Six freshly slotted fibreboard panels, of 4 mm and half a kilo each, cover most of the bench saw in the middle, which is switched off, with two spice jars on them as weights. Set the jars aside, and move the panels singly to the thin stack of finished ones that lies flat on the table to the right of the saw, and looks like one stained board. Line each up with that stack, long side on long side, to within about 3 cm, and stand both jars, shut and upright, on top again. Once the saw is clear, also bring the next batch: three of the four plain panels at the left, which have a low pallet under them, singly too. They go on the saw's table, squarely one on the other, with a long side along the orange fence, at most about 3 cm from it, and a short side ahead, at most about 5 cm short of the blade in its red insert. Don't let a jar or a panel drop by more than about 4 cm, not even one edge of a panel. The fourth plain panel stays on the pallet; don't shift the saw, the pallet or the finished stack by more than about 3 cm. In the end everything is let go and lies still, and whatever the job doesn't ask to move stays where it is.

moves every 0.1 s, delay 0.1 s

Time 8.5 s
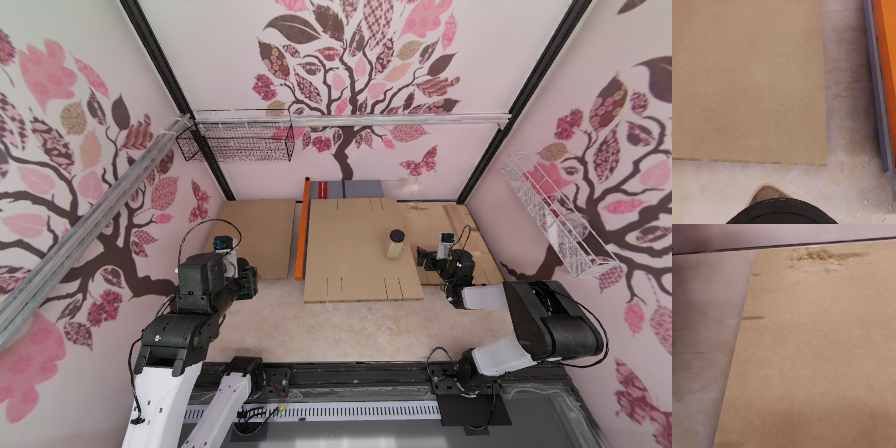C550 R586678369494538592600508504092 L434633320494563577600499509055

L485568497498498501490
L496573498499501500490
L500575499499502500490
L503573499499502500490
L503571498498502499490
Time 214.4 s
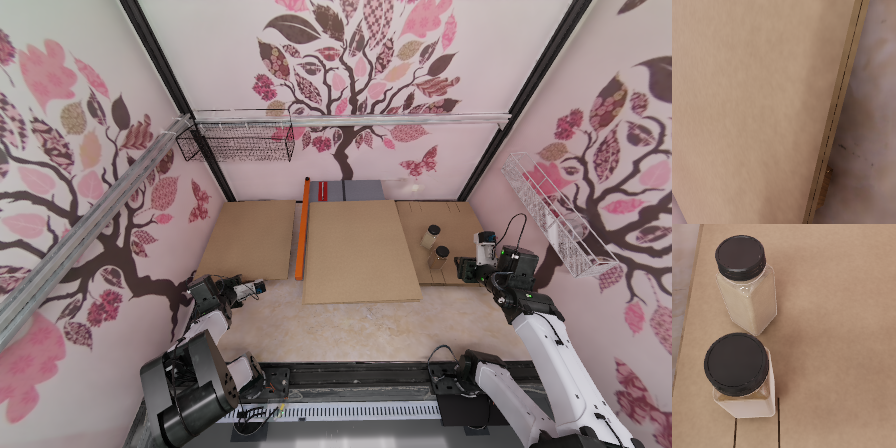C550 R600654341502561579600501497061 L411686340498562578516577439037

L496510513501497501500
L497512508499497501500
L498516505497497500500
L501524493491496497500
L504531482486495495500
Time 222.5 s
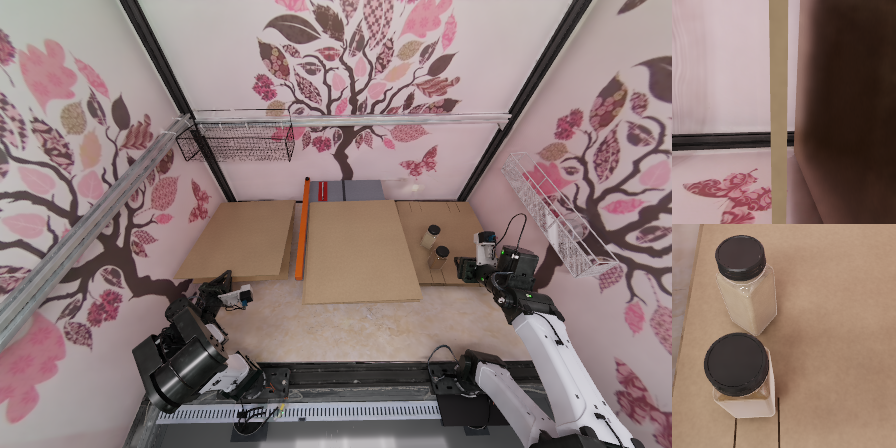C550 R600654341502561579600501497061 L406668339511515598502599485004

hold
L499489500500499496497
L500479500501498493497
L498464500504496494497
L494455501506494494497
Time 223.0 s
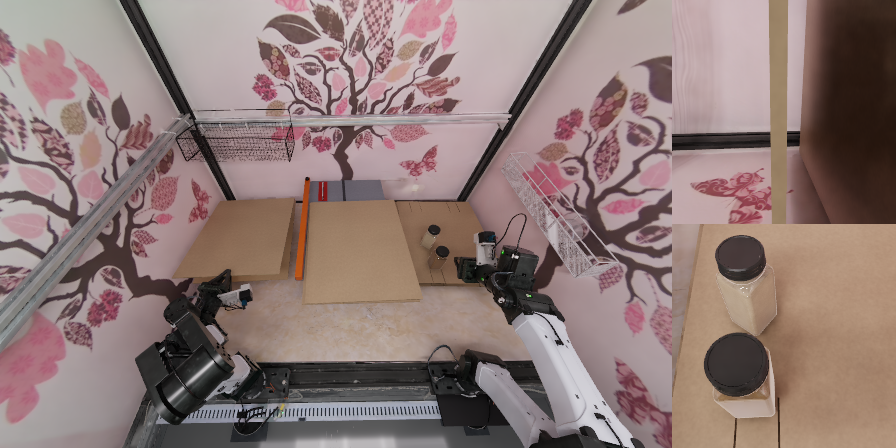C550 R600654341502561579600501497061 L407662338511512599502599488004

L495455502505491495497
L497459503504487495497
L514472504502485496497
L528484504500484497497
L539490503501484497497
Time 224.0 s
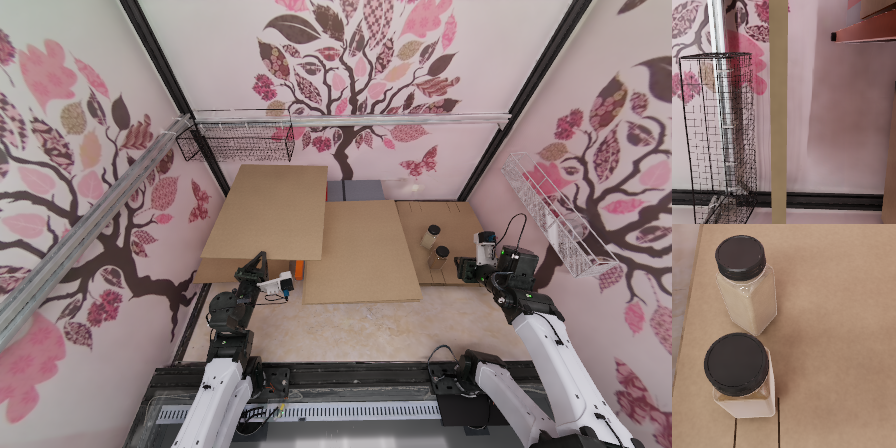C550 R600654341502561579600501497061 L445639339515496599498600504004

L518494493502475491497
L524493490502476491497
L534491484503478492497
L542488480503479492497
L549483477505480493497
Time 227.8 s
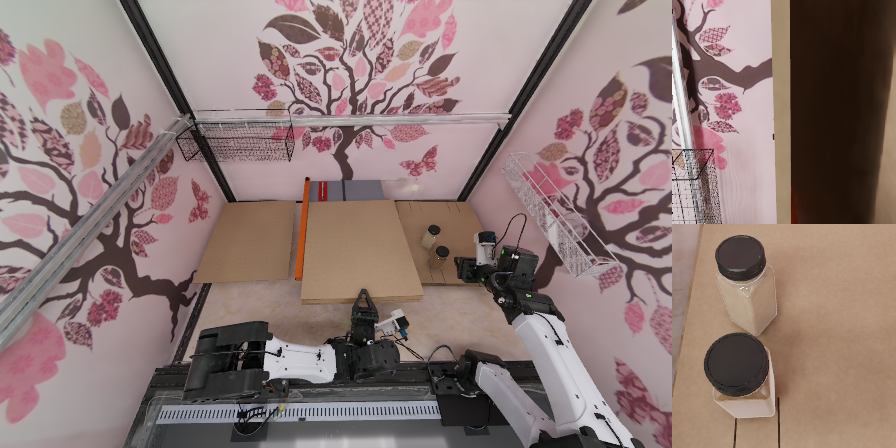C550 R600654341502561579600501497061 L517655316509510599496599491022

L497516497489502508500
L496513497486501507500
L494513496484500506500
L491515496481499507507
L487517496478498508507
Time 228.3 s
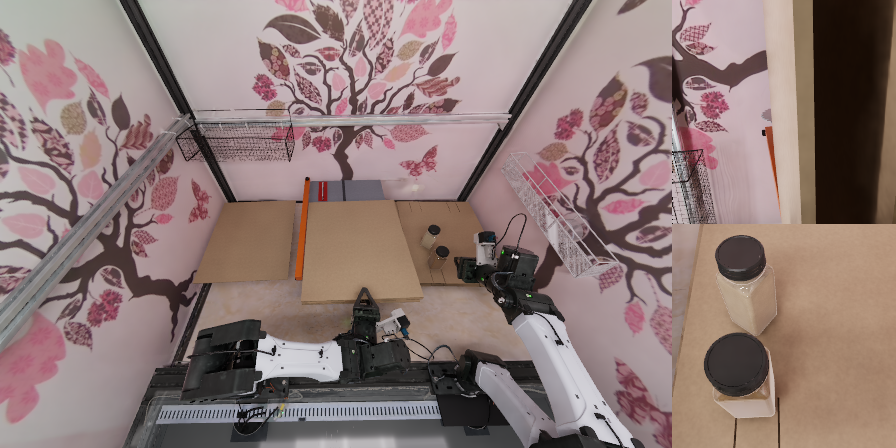C550 R600654341502561579600501497061 L517654316507517598495598483026

L484520494473496510510
L482523492468494511507
L483526490461494512512
L482530488455494513509
L483531486452496514511
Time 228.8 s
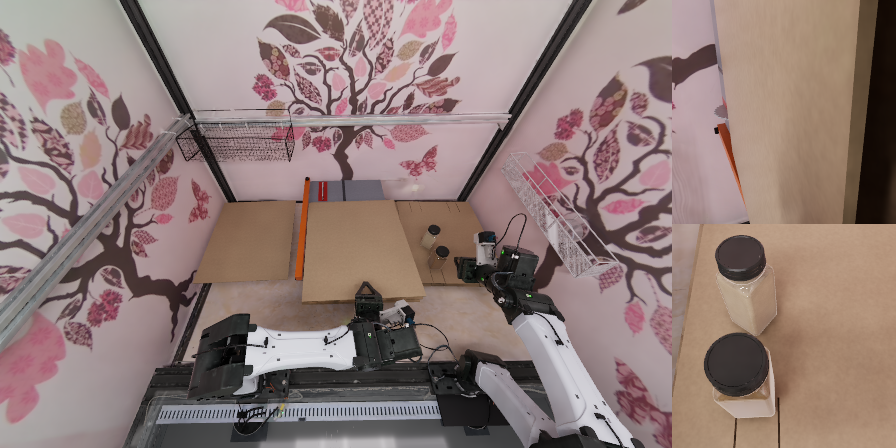C550 R600654341502561579600501497061 L518652317502547588498588453046

L484531483450498513507
L485530483451499510509
L486528483453498508506
L486526478464498508500
L486524471475498509500
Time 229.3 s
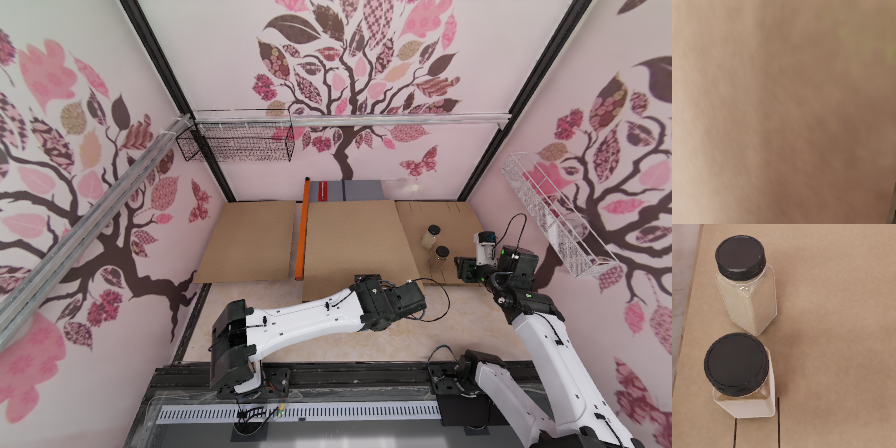C550 R600654341502561579600501497061 L518653319499578562502562422058

L484523464482499511500
L484521463485499512500
L486504474494499510500
L487490483501499509500
L489476489507499508500
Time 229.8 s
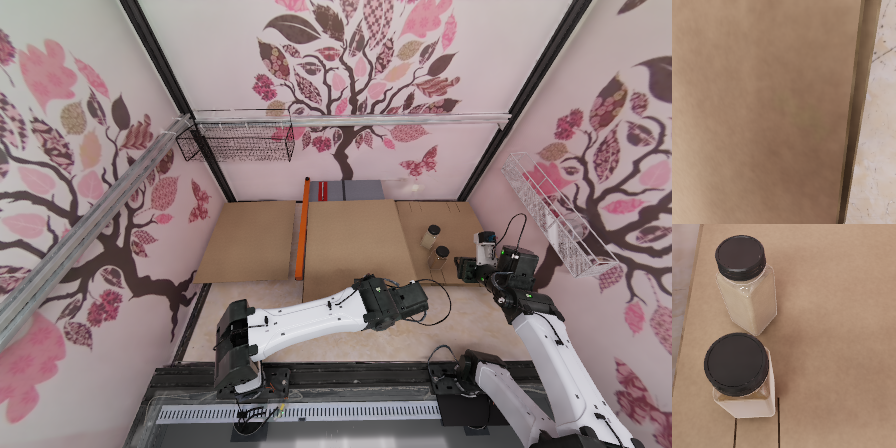C550 R600654341502561579600501497061 L517653314498583556501556417059

L490468492511499507500
L493469491510500505500
L496473489507501503500
L493488490502500505500
L490501491498500506500
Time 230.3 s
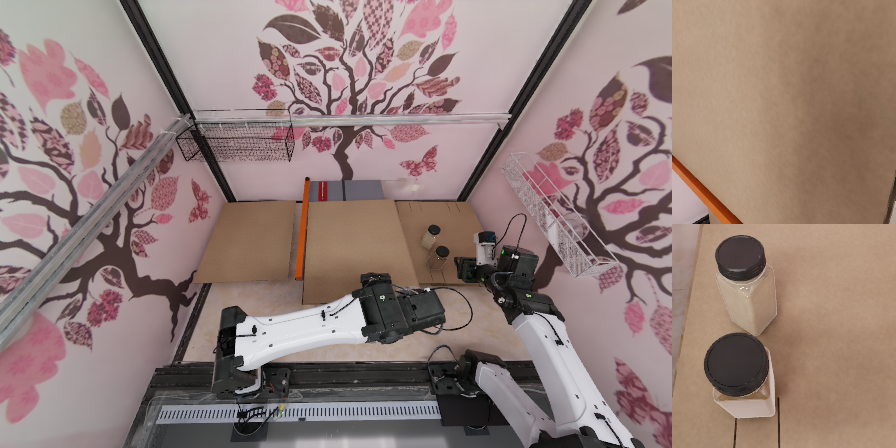C550 R600654341502561579600501497061 L521637313503570571504571430059

L487511491495499509500
L487515490494500509500
L487515490493500509500
L488515490493500509500
L489515490493500508500
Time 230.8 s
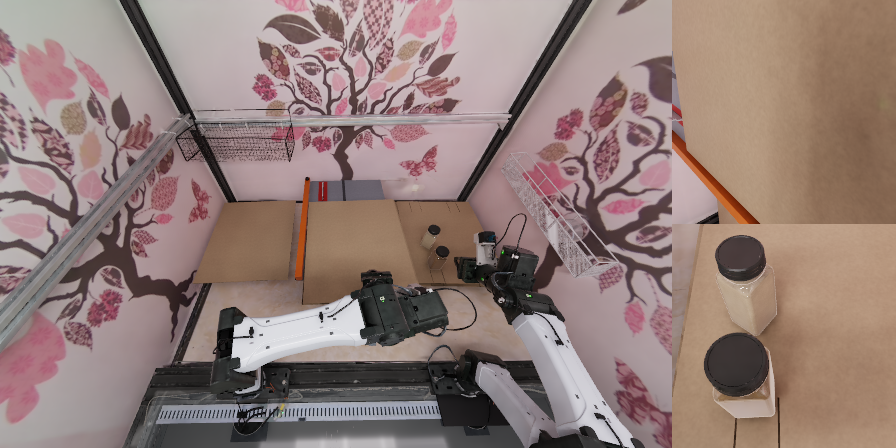C550 R600654341502561579600501497061 L520635313503568573504573432059

L492514491494500507500
L494512493495500505500
L497510496496500504500
L499508498498500503500
L500506500
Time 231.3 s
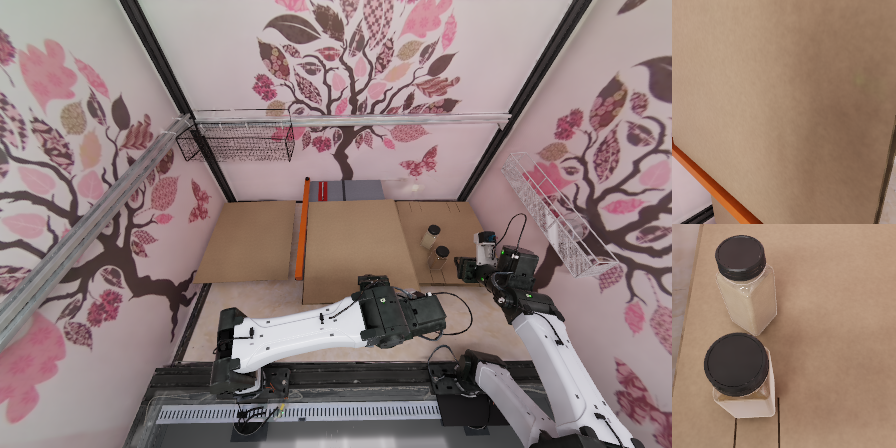C550 R600654341502561579600501497061 L518637311499572569501569428059

L500504501
hold
hold
L501499501
L501499501
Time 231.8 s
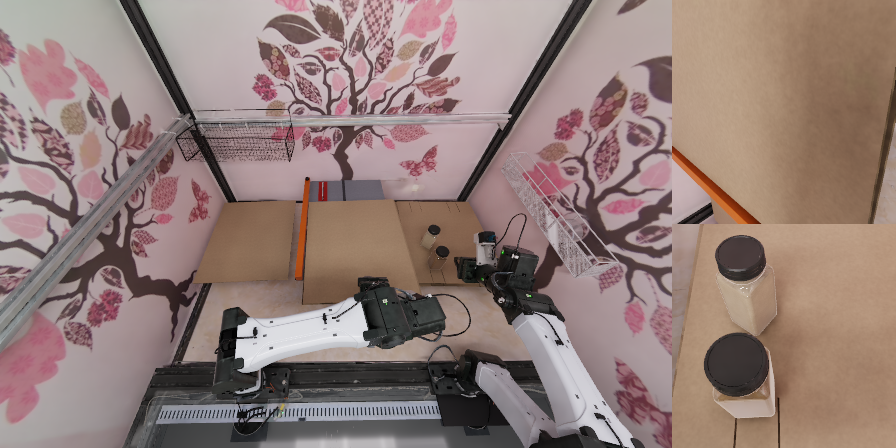C550 R600654341502561579600501497061 L518638311498572569500569428059

L501499501
L501499501
L501499501
hold
hold
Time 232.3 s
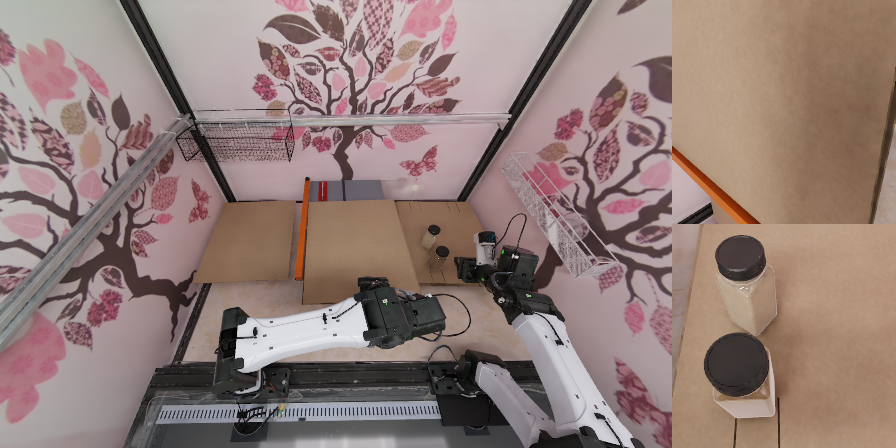C550 R600654341502561579600501497061 L518638311498572569500569428059

hold
hold
hold
hold
hold
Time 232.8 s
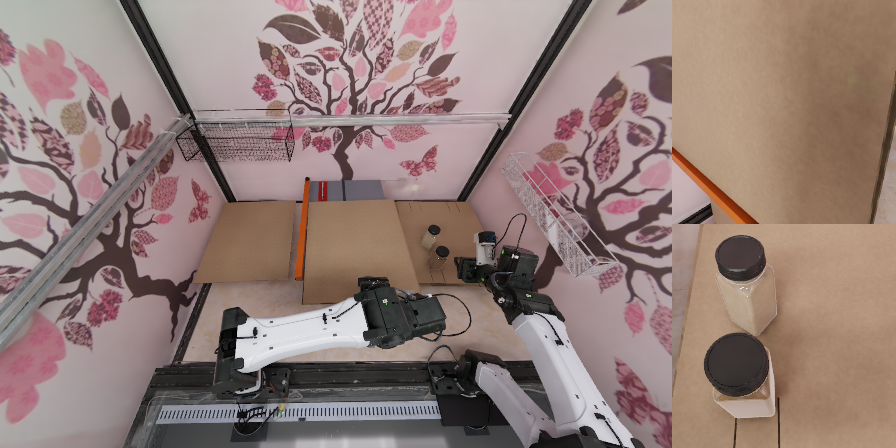C550 R600654341502561579600501497061 L518638311498572569500569428059

done
